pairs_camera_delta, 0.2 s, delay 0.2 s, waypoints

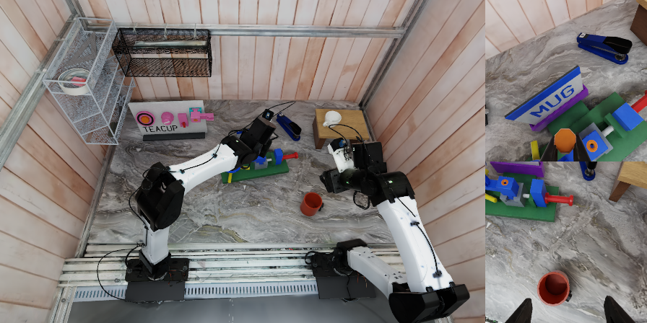R 280 43 840, -21 -4 98, 94 -27 19, 63. L 54 -87 955, 19 -32 93, 90 44 -3, 14. Camera 950, 2 -54 -84

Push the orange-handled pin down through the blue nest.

R: position x=+0 y=+0 z=+0 rotation rx=+0.1 ry=+0.1 rz=+0.0 grip=+1 | L: position x=+18 y=+13 z=-2 rotation rx=+4.3 ry=+6.8 rz=-8.1 grip=-14
